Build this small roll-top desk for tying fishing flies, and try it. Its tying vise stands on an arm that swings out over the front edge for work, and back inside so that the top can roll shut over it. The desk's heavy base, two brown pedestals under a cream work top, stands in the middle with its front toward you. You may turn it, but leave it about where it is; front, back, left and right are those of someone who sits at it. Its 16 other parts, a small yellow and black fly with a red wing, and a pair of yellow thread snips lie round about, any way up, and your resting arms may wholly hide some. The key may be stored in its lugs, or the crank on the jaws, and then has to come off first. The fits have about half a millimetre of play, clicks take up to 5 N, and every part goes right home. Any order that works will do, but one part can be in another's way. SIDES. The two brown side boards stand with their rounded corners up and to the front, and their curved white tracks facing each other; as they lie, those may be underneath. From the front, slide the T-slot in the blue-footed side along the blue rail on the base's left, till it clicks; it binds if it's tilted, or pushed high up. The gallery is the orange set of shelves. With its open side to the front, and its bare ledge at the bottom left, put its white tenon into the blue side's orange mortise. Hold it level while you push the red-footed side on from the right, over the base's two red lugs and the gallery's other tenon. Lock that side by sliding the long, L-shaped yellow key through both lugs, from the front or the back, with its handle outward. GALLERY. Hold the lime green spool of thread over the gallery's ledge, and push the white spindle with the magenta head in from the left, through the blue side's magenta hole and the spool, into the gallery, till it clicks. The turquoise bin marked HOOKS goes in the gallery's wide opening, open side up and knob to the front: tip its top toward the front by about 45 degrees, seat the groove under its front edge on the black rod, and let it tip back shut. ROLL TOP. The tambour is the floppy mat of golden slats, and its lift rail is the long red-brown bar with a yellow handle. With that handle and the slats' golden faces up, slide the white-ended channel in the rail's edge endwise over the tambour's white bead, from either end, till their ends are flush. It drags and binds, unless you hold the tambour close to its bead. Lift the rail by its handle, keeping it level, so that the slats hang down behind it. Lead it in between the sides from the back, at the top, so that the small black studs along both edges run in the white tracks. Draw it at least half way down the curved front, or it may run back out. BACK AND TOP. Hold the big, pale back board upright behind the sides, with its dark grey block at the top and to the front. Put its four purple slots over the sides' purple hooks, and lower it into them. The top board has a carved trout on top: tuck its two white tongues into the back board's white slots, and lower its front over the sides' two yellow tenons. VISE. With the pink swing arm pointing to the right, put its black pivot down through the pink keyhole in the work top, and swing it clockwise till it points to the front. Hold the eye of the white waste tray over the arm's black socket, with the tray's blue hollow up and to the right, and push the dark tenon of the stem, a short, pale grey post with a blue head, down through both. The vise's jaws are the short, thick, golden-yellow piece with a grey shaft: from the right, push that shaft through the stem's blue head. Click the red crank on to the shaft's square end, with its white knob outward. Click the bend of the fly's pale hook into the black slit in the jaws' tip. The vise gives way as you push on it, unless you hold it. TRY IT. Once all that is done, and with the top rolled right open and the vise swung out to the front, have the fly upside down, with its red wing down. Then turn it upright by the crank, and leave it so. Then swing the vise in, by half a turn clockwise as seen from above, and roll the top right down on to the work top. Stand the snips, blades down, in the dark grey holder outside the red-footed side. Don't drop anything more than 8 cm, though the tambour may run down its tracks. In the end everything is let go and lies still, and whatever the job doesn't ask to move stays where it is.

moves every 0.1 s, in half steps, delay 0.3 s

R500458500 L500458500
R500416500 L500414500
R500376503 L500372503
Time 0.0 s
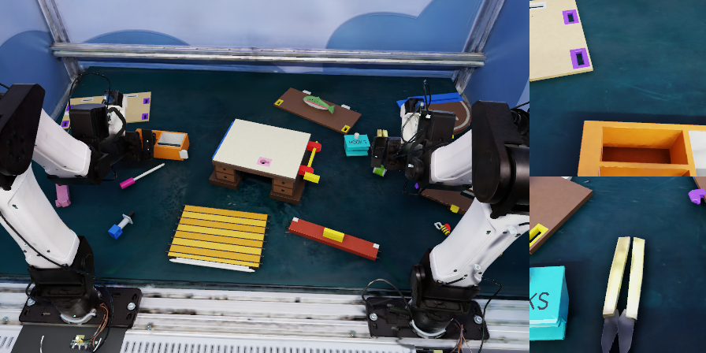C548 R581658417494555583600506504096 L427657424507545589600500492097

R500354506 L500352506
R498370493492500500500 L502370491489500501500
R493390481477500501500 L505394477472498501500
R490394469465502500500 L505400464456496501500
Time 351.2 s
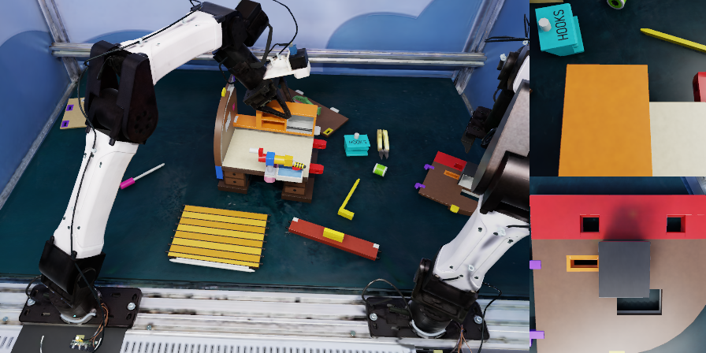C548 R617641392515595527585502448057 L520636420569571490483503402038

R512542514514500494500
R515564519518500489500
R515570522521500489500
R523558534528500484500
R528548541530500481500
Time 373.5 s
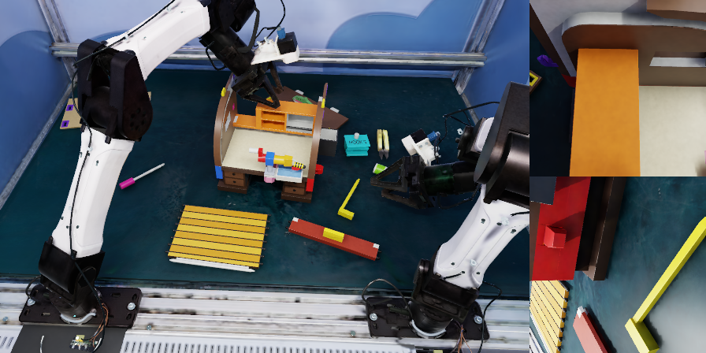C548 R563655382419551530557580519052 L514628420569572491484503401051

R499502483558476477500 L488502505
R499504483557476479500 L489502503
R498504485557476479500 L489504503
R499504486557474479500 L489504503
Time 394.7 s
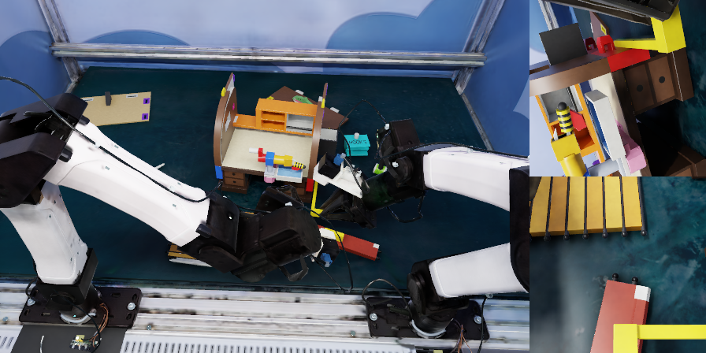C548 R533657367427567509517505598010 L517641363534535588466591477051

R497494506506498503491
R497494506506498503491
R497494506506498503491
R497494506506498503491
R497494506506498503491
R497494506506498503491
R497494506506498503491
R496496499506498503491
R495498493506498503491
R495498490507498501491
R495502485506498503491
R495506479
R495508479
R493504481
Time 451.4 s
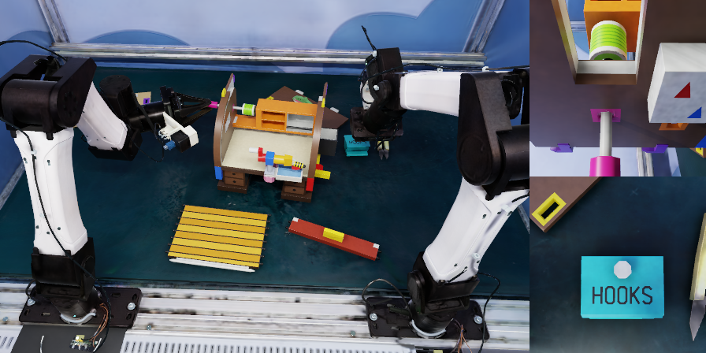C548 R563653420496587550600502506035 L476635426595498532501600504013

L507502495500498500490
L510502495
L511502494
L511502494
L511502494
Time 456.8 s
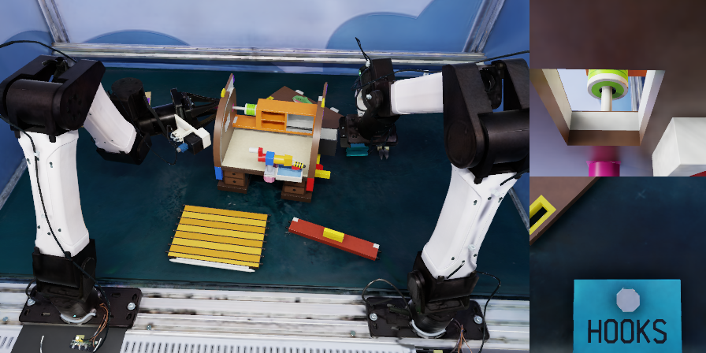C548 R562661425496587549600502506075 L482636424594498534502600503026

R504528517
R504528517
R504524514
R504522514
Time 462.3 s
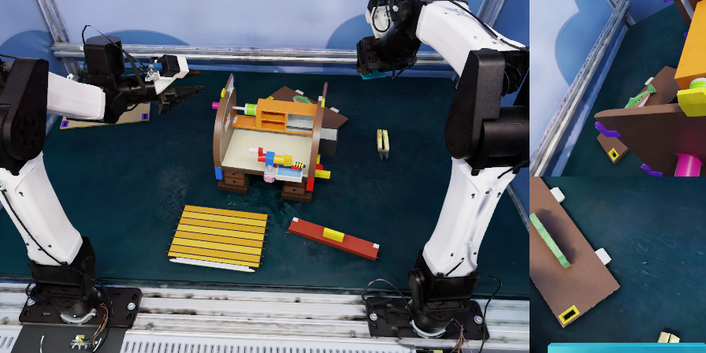C548 R563621442486578561597499524056 L474620428589512543528560425031

R435422495535466500490 L530466511444486484500
R434426492537466501490 L529466510445486486500
R437434489534468501490 L526466507450486487500
R444446487530470500490 L523466505454486488500
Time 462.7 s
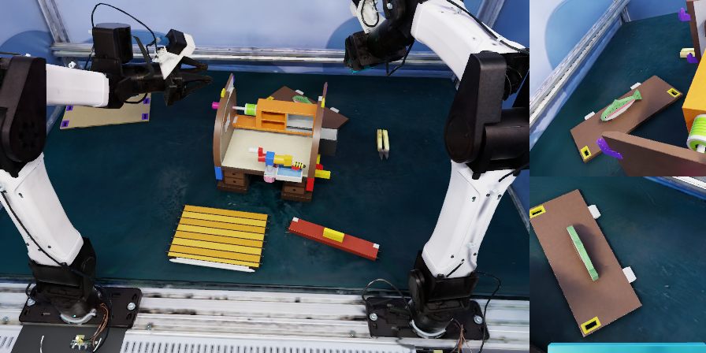C548 R555615442477573564593496537056 L477617430588518545537535414031

R454454488527474500490 L521470503461488489500
R468464487520482499490 L517472502475492491500
R472466486518484500490 L516474501481494494500
R472464486518484500490 L516472501484494494500
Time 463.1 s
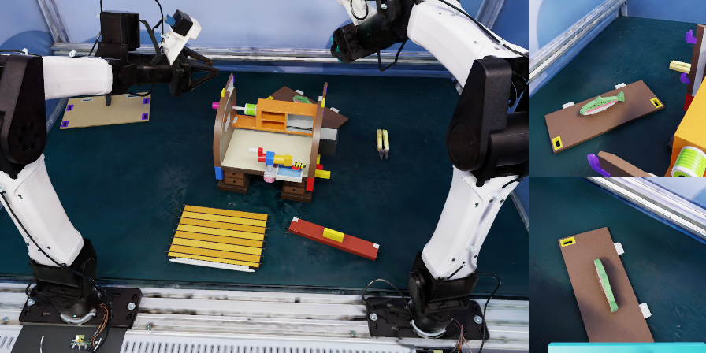C548 R546609442468565569587491548056 L480615431586525545544511411031

R474464484518484500490 L517466502487496494500
R472464483518484500490 L517462502490496493500
R472464483517484502490 L517462502491496495500
R472464483516484501490 L518464500491496495500
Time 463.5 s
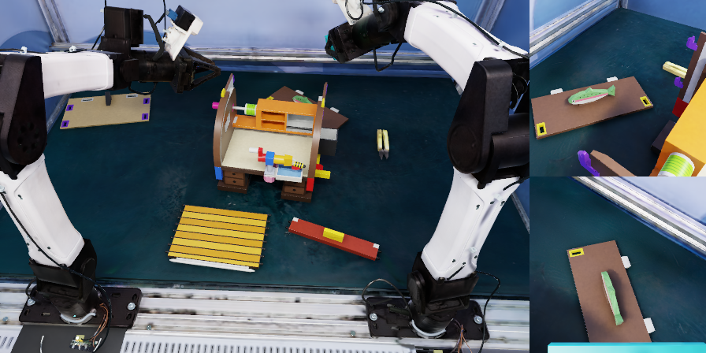C548 R543607442465562571585488552056 L480615431584529545548498412031

R478466483516486501490 L517464499494498495500
R482470484513490501490 L516466501
R487472485513492501490 L513468501
R489474485510492501490 L511468502506500497500
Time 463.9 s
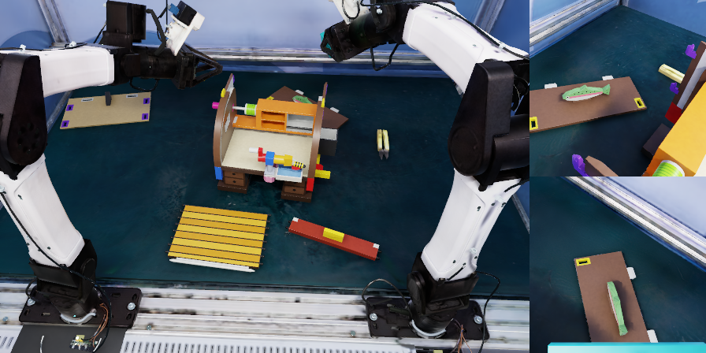C548 R541605442462559571582486555056 L481614431584531545550490414031

R492476485510492501490 L511466502507500498500
R492478485510492501490 L511466502508502497500
R492478488507494501490 L511468502508502497500
R493484493506496500490 L507480501507500498500
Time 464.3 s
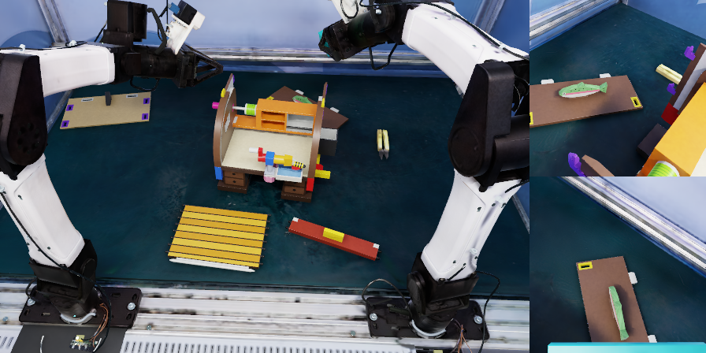C548 R540604441461558572582485556056 L482614431583532545551487415031

R494494497 L504490501
L501496501
hold
hold
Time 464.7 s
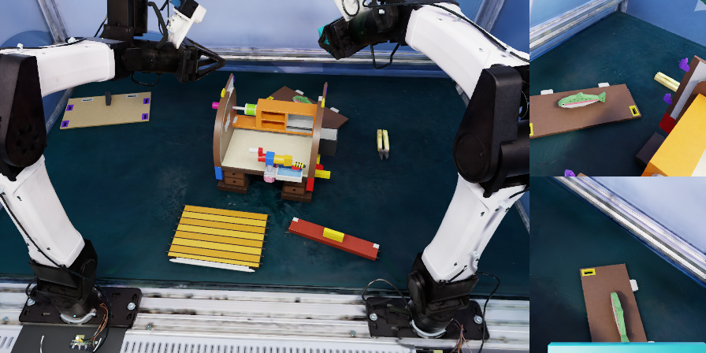C548 R539601440459555573580483558056 L483611431584530545551488414031

hold
hold
hold
hold
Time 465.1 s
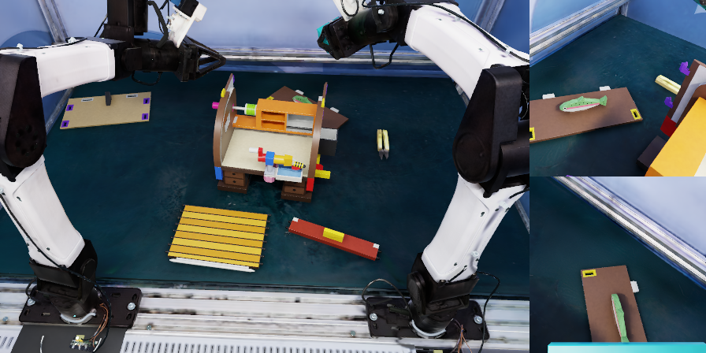C548 R539601440459555573580483558056 L483610432584529546551490414031

L499504499
L499504499
L499504499
R484490497507494501490 L506496497483496498500
R470478492514486499490 L511488494467490495500
R455466487521480500490 L515480492456486492500
R448452483527476500490 L518472489450482490500
R448444480531474501490 L515474487447480490500
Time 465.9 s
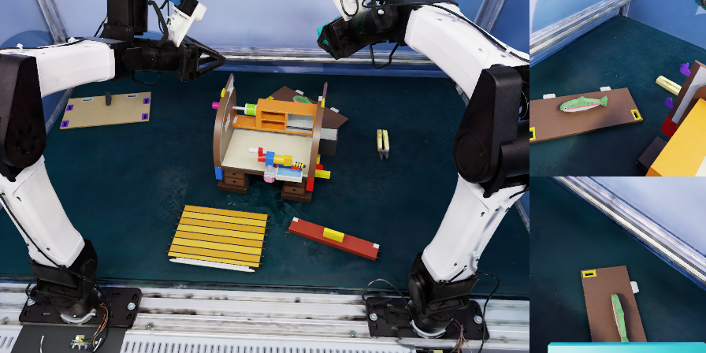C548 R538601440458554573579482558056 L483610432583530546552487415031

R449440478531474501490 L513480482443478489500
R451442477533476500490 L510482480441476490500
R451444477533476500490 L510482477440476492500
R449448473533476500490 L507480474442474493500
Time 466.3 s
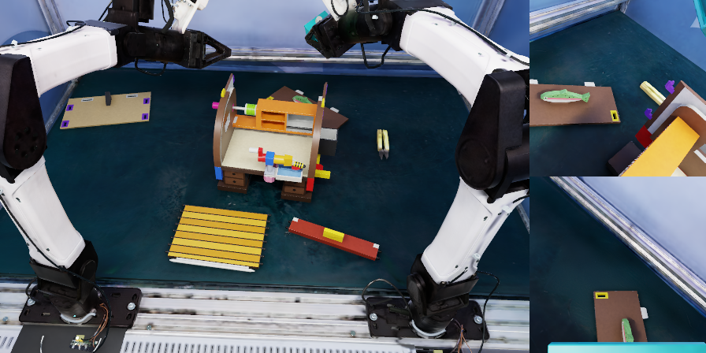C548 R529595436449545573571475565056 L487605430581536546557465426031

R450450471531476501490 L506480473442474493500
R450454469531476501490 L504482469442474493500
R450458466533478503490 L501484466442472493500
R448466462534478501490 L499486462443470494500
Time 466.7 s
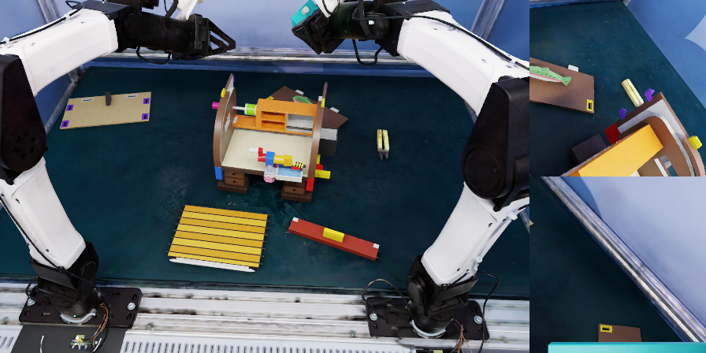C548 R523590433442537572564466569056 L489601427579543545562447441031

R444474458536478502490 L498486460442470496500
R443490456536480502490 L498484458445470496500
R440504453534482504490 L495482458445468496500
R441518458531484504490 L492490455443468497500
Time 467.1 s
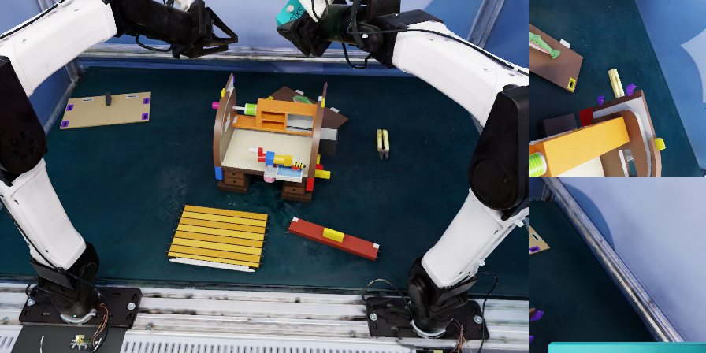C548 R514586427433527569556457571056 L490598423575550543565433465031

R446524465530488506490 L491490454442466499500
R458524475526494507490 L489492452443464500500
R465524482523498507490 L489496450443464500500
R473520491520502507490 L486506450444464503500
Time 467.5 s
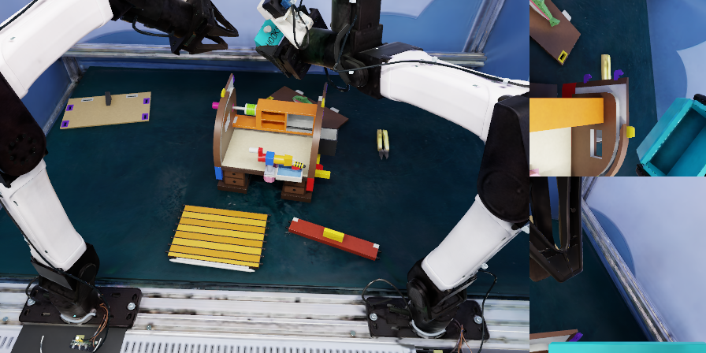C548 R503593418424519562546448572056 L490592416571558540565425494031

R479522497516504506490 L485508451444462503500
R482526502512506505490 L483510453445460504500
R485532508506506503490 L485516457445462504500
R491526510504506501490 L486524471456470506500
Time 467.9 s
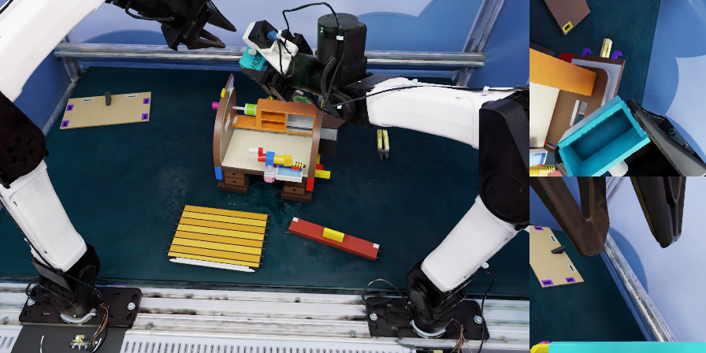C548 R497598413421513560544444570056 L489588409567564538563424518031

R493524510503506500490 L488532478456470506500
R495524509503506500490 L492540482458470508500
R495524509 L495538488464476508500
R495528509 L500540497471482509500
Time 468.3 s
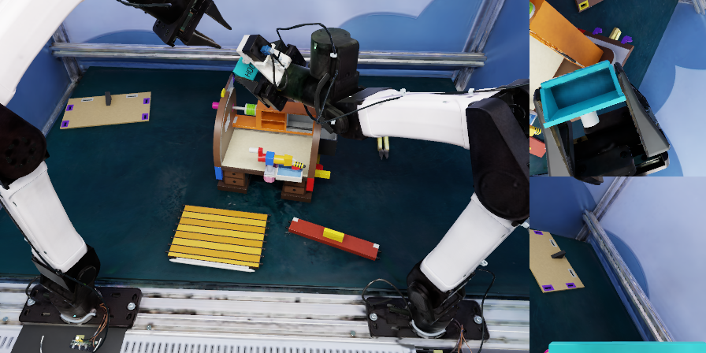C548 R495601412421510561545442568056 L488585402562570535557428541031

R496526510 L502540507476486508500
R495526509 L506542511479488508500
R495526509 L508542512481488507500
R495526509 L508540512483490507500
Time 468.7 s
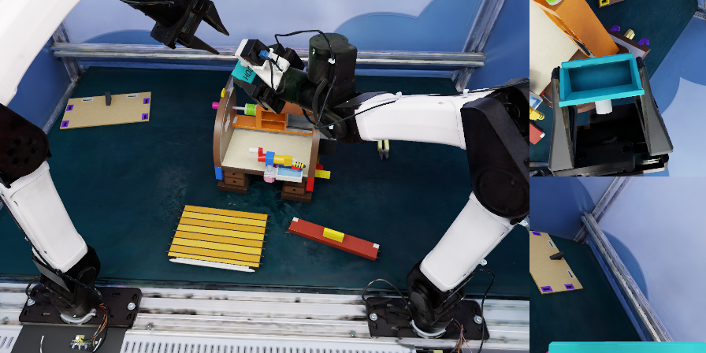C548 R494602412421509561546441567056 L487587400558574533552435556031

R498524509 L505534510486492506500
R499522510 L505534510488496508500
R499520510 L505532510488498508500
R499520510 L505532510489498506500
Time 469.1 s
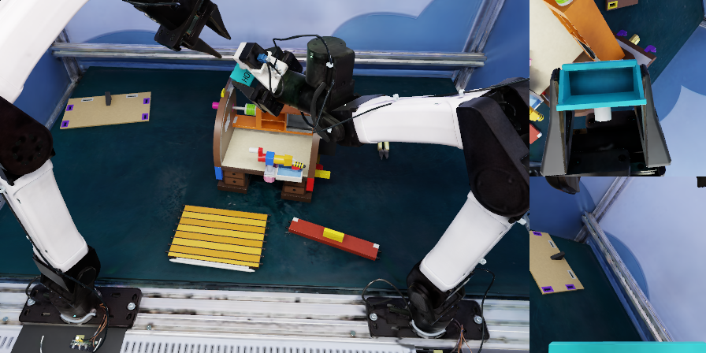C548 R494603411421508561546441567056 L488589401557576532550437560031

R499520510 L505528507489498506500
R500518508 L502526504492500506500
R500512506 L502524504492500506500
L501516501493500505500
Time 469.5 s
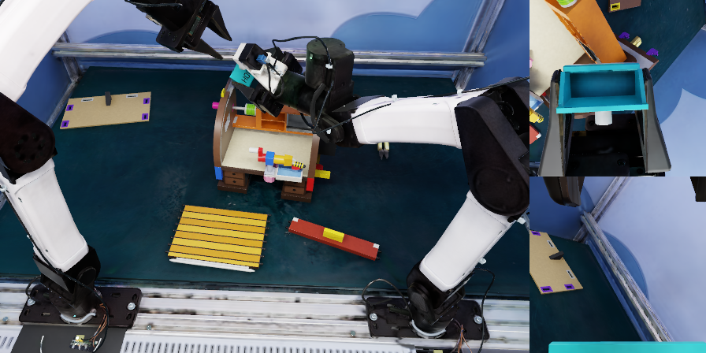C548 R493604412422508562546441566056 L488590401556576532549438562031

L499508499
hold
L497496497
L499496499
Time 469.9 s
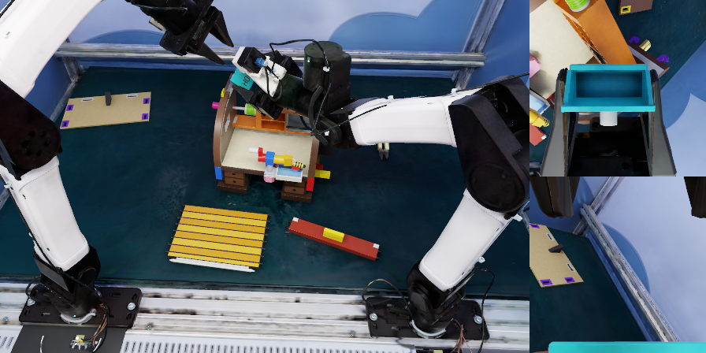C548 R494606413423510563547441566056 L488593402554579529550442564031

L500496500
hold
hold
L509508505503500500500
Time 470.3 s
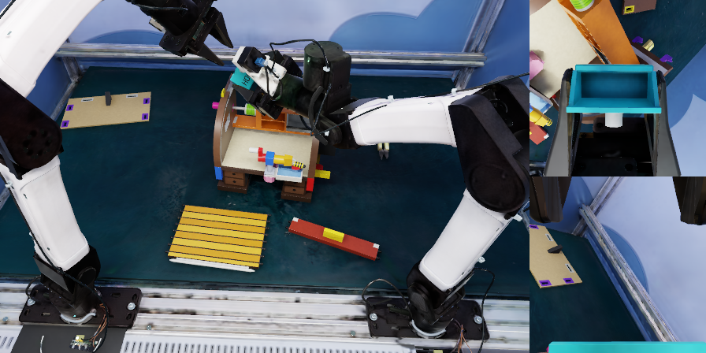C548 R494606413423509563547441566056 L488594402554579528551443565031

L516518512503498503500
L522526514
L522534517
L522538520
L522540523
L524536521
L522536520
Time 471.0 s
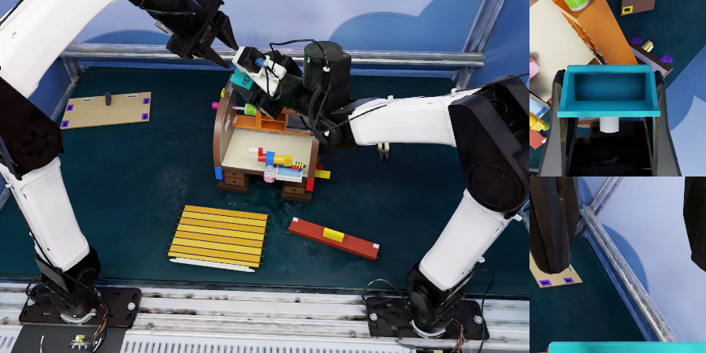C548 R494606413423509563547441566056 L491596402553580529551443564031

L519532517
L513526515
L512526514
L512528514
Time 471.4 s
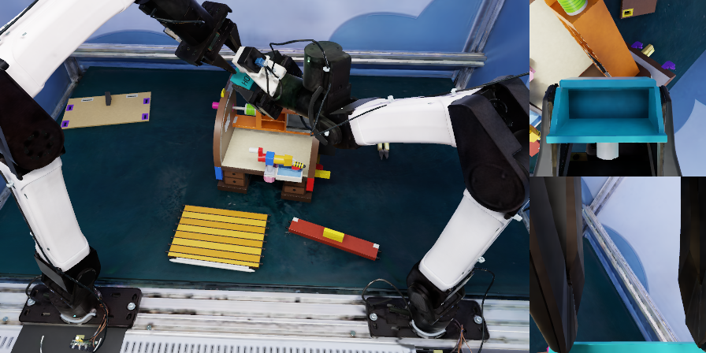C548 R494606413423509563547441566056 L493599404553580530551442564031

L515532513
L516532512
L512528511
L508524510
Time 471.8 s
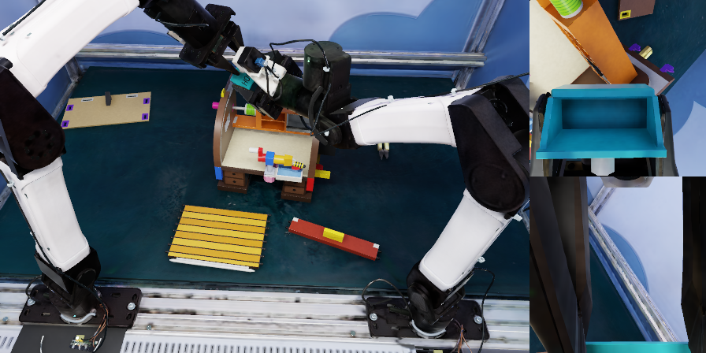C548 R494606413423509563547441566056 L495601405553579530551442564031

L506520508
L505520507
L505520507
L503518506
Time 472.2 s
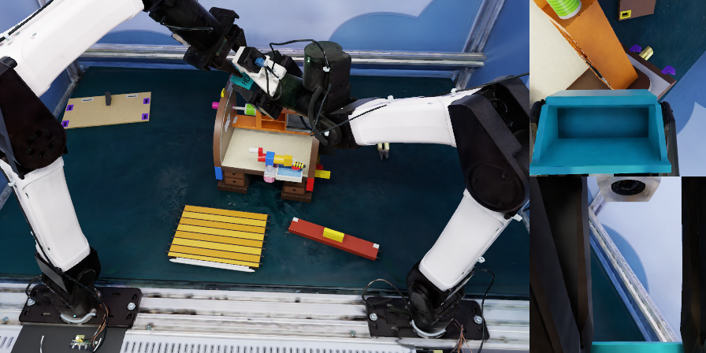C548 R494606413423509563547441566056 L496602406553579530551442564031

L503510503
hold
hold
L500498500501500499469
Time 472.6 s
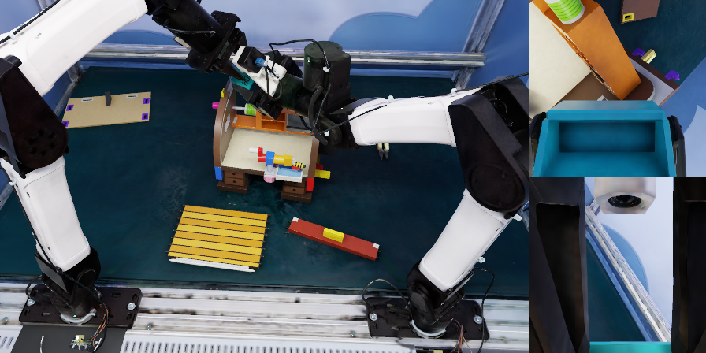C548 R494606413423509563547441566056 L496605407552580530551443564031

L499500499500500500469
L499498499500500500488
L499496499500500500491
L499496499500500500491
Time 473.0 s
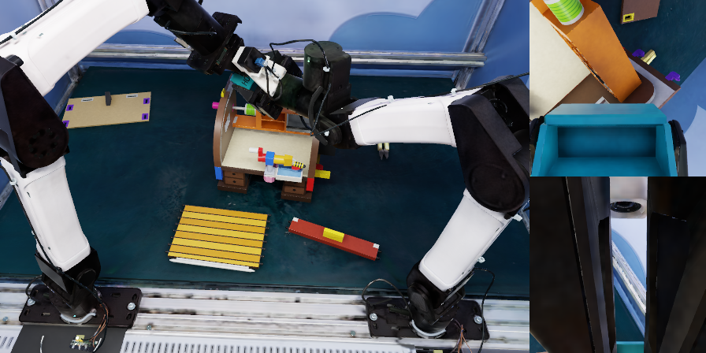C548 R494606413423509563547441566056 L496605407553580530551443564011

L499498499500500500491
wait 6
R500498500500500500518
R500498500500500500518
R500498500500500500516
hold
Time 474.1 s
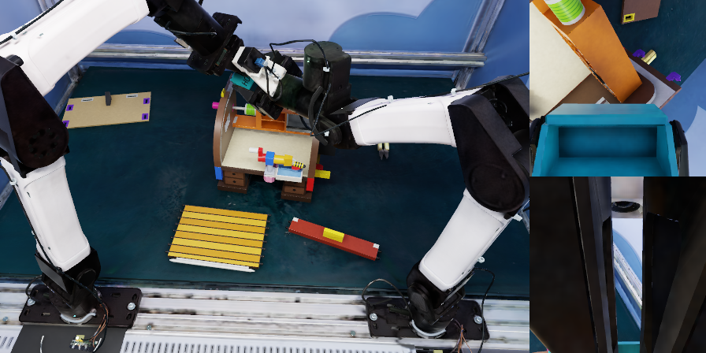C548 R494606413423510563547441566056 L496605407553580530551443564010

L500496500
L501496501
L501496501
L501496501
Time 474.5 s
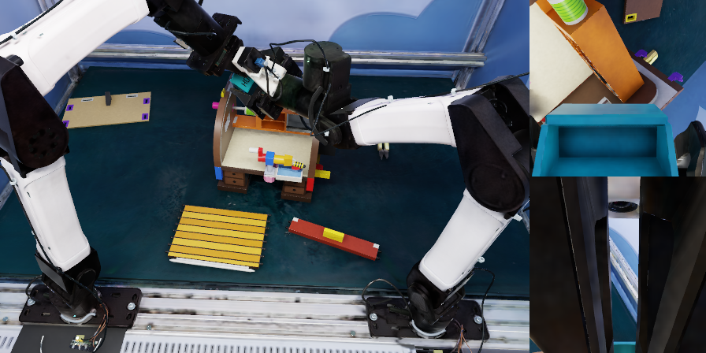C548 R494606413423510563547441566072 L496605406552580529551443565010

L501496501
L501496501
L501496501
L501496501
L501496501
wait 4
R523496483
R544494467
R564492450
R571490443
R574482451501498499500
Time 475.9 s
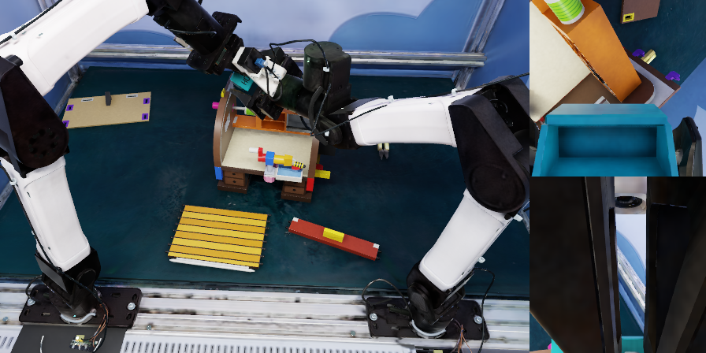C548 R495606411423510563547441566072 L496604407553580530551443564010

R571480457503496494500
R559484464501496493500
R561516469504492487500 L489494488504504504491
R565552470505490483500 L480486474509508511491
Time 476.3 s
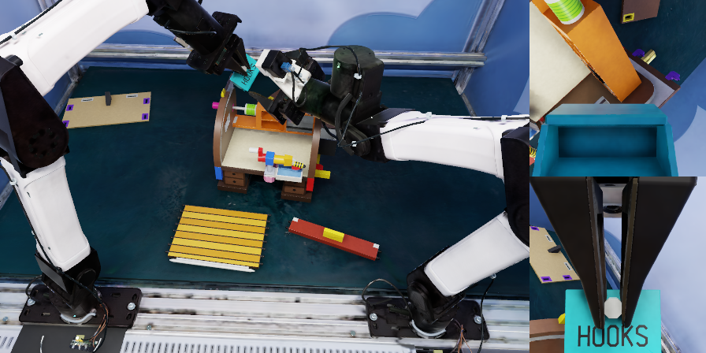C548 R506599403423506564548440564072 L496604407553580530551443564010

R575576474507488480500 L470480462515512516491
R550560475505488486500 L471478463515510513491
R544548472511484488500 L480484471519512515491
R547548472515482487500 L491504481521514519491
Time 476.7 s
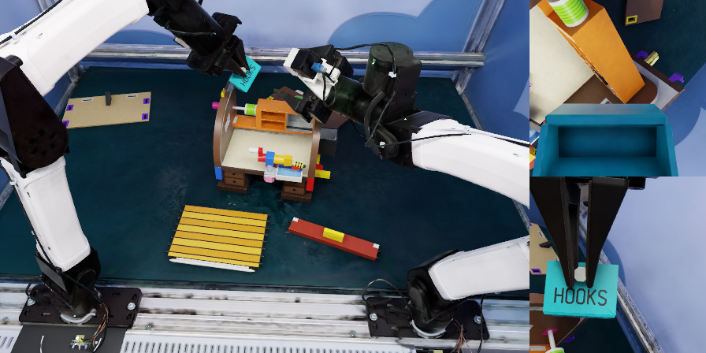C548 R516599400423506564545435561072 L496605406551581530553444564011

R564558471519482485500 L498526485520516526491
R545542474516484488500 L498526490515514522491
R539538468518480489500 L501524499519514520491
R542540468521480489500 L506526505524514521491
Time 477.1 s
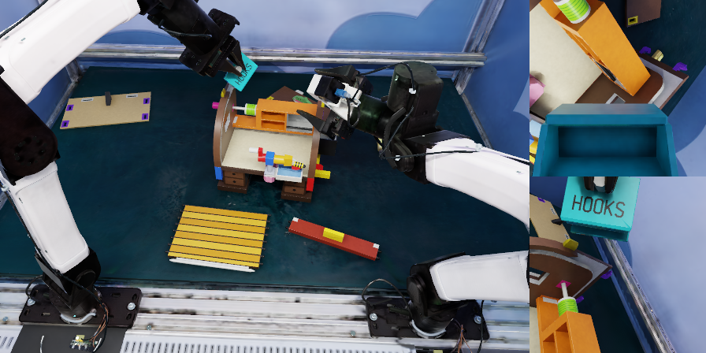C548 R526608398422510561539430560072 L494603402547582533560443556011

R558556469522482488500 L512534505527516524491
R551566468519482488500 L519540506531520528491
R538570467518480489500 L523544510537522534491
R521562471514482494500 L526548513540524536491
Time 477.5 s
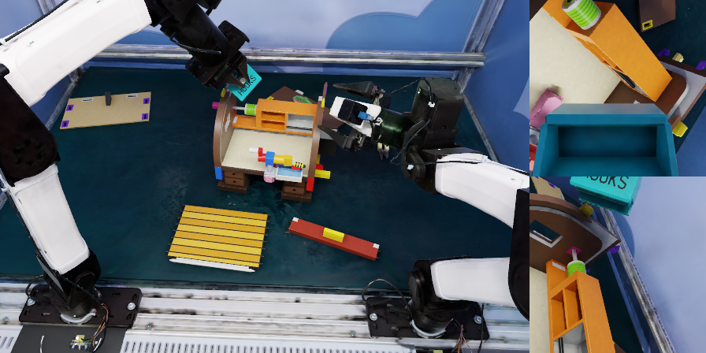C548 R535614396420510559532424557072 L496607400541584536570446547011

R511552475512486495500 L528550514540524539491
R503536481511488497500 L526550516542522540491
R503528484510492498500 L523554516540522542491
R504520487506494500500 L522554512540522542491
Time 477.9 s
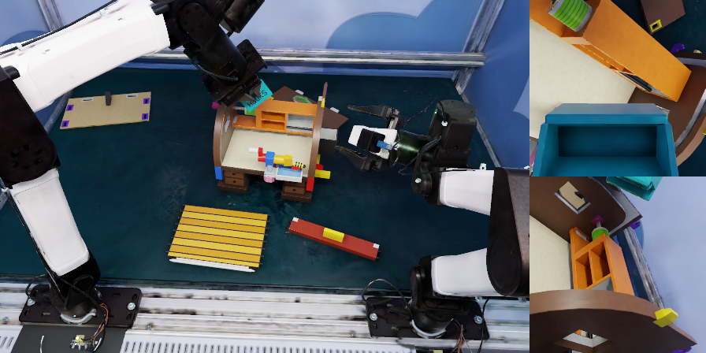C548 R542625393417511555526420554072 L501613399533584543582452530011

R504514487 L520550507542522543491
R502510489 L522546506542522543491
R501512490 L521544503542522543491
R502514491 L524546506542520543491
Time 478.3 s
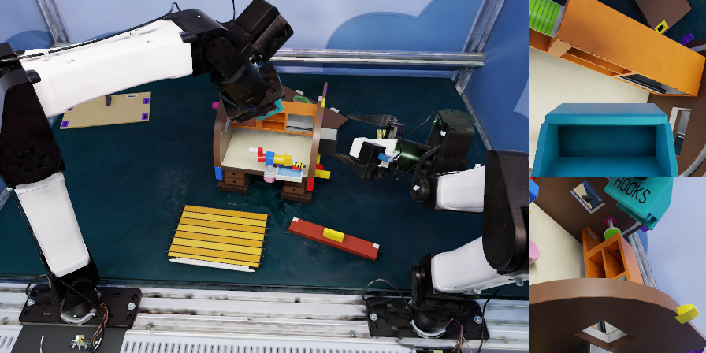C548 R542628392416510553523418552072 L506621398525581554593464511011

R502516491 L524548506540518542491
R502514491 L527548509536514538491
R503508494 L527546511531512534491
R500504497 L525540517525506526491
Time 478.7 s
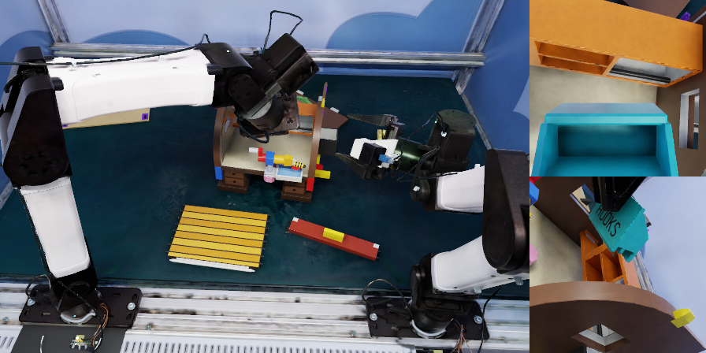C548 R542628392415509552523417551072 L512627396519574564598482493011

L521536519521504519491
L516530518516502515491
L510522522512500511491
L503516524509498508491
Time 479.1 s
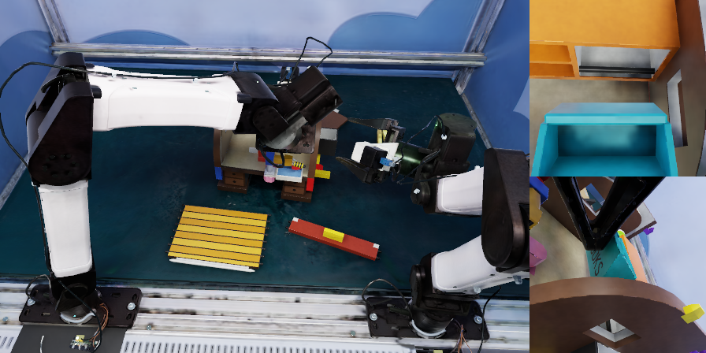C548 R543629391415509552523417552072 L518633396514568572599496484011

L498510526507498507491
L499506528507498504491
L497504530507498504491
L496504534506496503491
